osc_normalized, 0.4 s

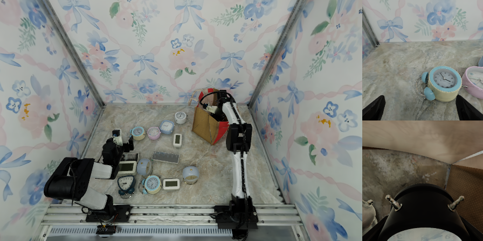R 583 -288 53, 36 1 -93, 82 -48 32, 85. L 376 298 105, 96 3 -27, 2 -100 -4, 92. Camera -120 -42 884, 63 0 -78, 0 -100 0

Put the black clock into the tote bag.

[0.000, 0.001, 0.003, 0.000, 0.002, -0.001, -1.00, 0.000, 0.000, 0.000, 0.000, 0.000, 0.000, -1.00]
